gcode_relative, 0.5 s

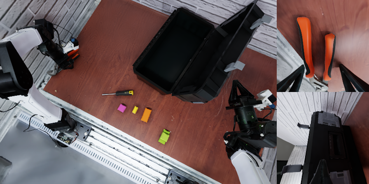R 434 -245 228, 83 56 -2, -2 0 -100, 0. L 272 504 13, -1 -1 -100, -33 -94 1, 84. Camera 143 3 754, 20 10 -97, 44 -90 -1

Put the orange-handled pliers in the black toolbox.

T2 G91 G1 X-8.0 Y-20.3 Z-0.2 A0.0 B0.1 C0.0 S80.7
